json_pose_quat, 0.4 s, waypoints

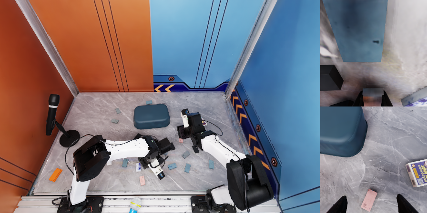R 360 -198 112, 67 21 -71, 29 -96 0, 65. L 209 3 13, 17 12 -98, -60 80 -1, 22. Camera -126 -65 872, 65 0 -76, 0 -100 -1
{"right": {"position": [0.360, -0.198, 0.112], "rotation": [0.056, -0.915, -0.137, -0.375], "gripper": 0.065}, "left": {"position": [0.209, 0.003, 0.013], "rotation": [0.102, -0.317, 0.942, 0.032], "gripper": 0.022}}

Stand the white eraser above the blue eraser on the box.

{"left": {"position": [0.226, 0.006, 0.052], "rotation": [0.108, -0.401, 0.910, -0.015], "gripper": 0.012}}
